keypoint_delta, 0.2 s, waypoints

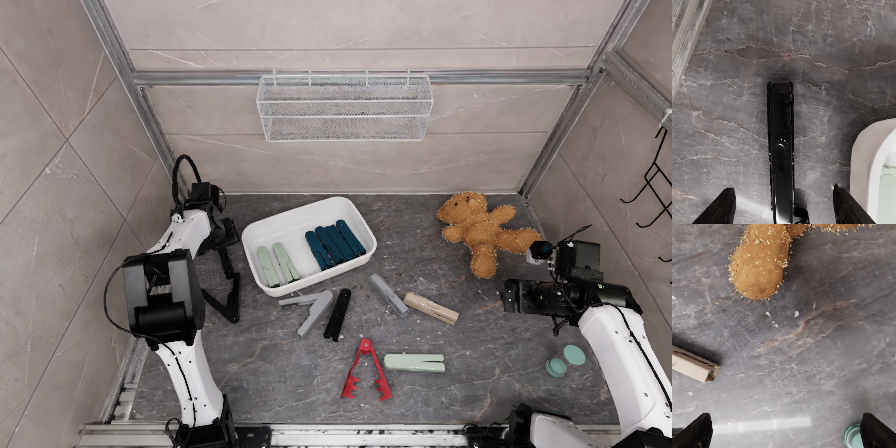R 418 712 375, 4 88 48, 100 0 -8, 91. L -326 780 578, -15 92 37, 92 -1 39, 59. Camera 879, 0 77 64, 100 1 0

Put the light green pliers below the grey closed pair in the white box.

R500500500496500501505500499 L557456455530500488511499522
